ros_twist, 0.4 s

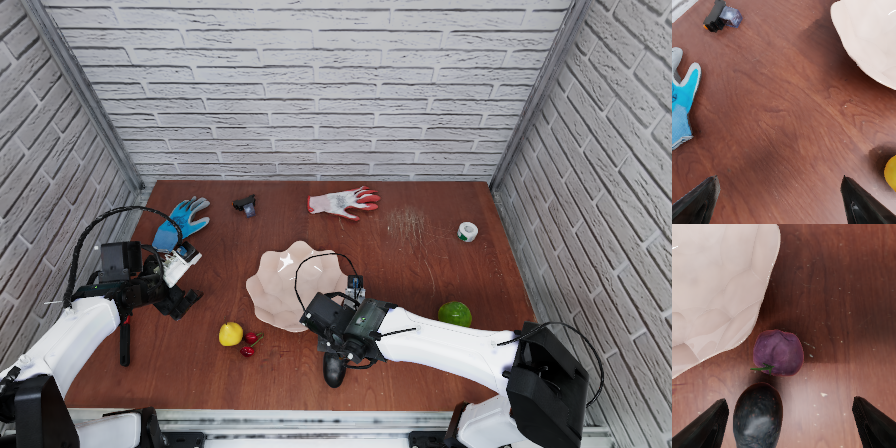R 207 -93 106, 46 -2 -89, -5 -100 0, 84. L 320 290 119, 59 -26 -76, -62 -75 -22, 86. Camera -118 -48 870, 63 -1 -77, -1 -100 1

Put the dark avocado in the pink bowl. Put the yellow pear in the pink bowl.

right_twist: {linear: {x: -0.055, y: 0.069, z: -0.049}, angular: {x: 0.02, y: 0.29, z: -0.08}}
right_gripper: {position: 0.081}
left_twist: {linear: {x: -0.043, y: -0.056, z: -0.007}, angular: {x: 0.17, y: 0.28, z: -0.61}}
left_gripper: {position: 0.080}
